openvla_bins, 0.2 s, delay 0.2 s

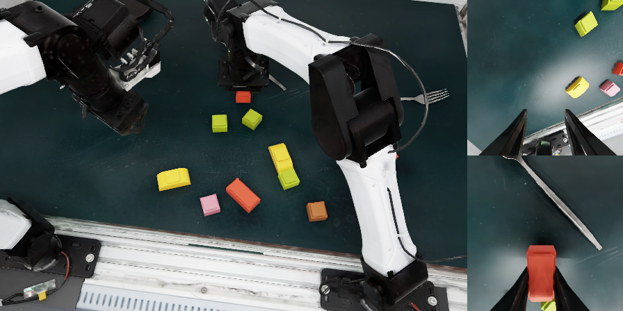R 22 -150 826, 2 25 97, 100 2 -3, 31. L -193 -67 667, 10 31 95, 80 53 -26, 54. Camera 700, 1 -45 -89

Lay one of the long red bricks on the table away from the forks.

128 129 129 128 128 128 0 128 128 128 128 128 128 146
